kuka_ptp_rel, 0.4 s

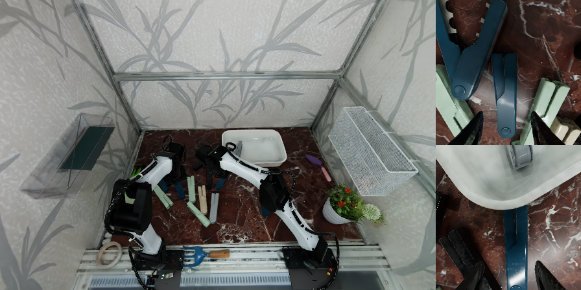R joints 50 143 133 -73 22 81, 374 38 72, 35 -16 -92, -52 -85 -5, 53. L joints -10 96 66 -50 -6 -34, 327 266 73, 18 8 -98, 42 -91 0, 53. Camera -121 61 882, 64 0 -77, -1 -100 -1

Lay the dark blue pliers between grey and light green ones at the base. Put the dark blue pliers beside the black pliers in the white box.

R: PTP_REL {A1 -0.03, A2 0.36, A3 0.53, A4 -0.32, A5 0.00, A6 -0.28}
R: GRIP(53.7)
L: PTP_REL {A1 0.08, A2 -0.16, A3 -0.43, A4 0.31, A5 0.11, A6 -0.03}
L: GRIP(53.4)
